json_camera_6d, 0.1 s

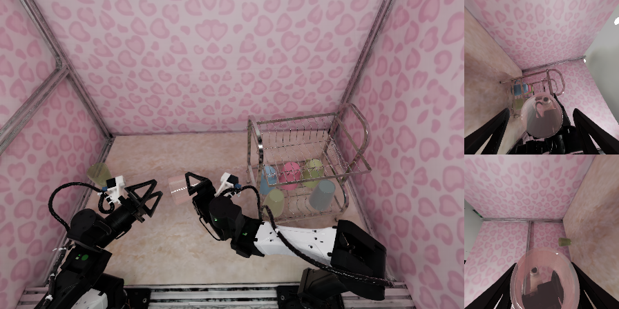R -120 87 711, -59 -58 56, 8 65 76, 74. L -224 104 694, 67 -62 41, 9 -48 -87, 93. Camera 875, -2 -64 -76
{"right": {"position": [-0.120, 0.087, 0.711], "rotation": [0.801, -0.492, 0.341, 0.078, 0.650, 0.756], "gripper": 0.074}, "left": {"position": [-0.224, 0.104, 0.694], "rotation": [-0.740, -0.619, 0.265, 0.089, -0.480, -0.873], "gripper": 0.093}}

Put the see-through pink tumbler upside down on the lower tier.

{"right": {"position": [-0.094, 0.116, 0.695], "rotation": [0.798, -0.565, 0.213, 0.248, 0.629, 0.737], "gripper": 0.033}, "left": {"position": [-0.240, 0.123, 0.723], "rotation": [-0.731, -0.646, 0.221, 0.261, -0.563, -0.784], "gripper": 0.094}}
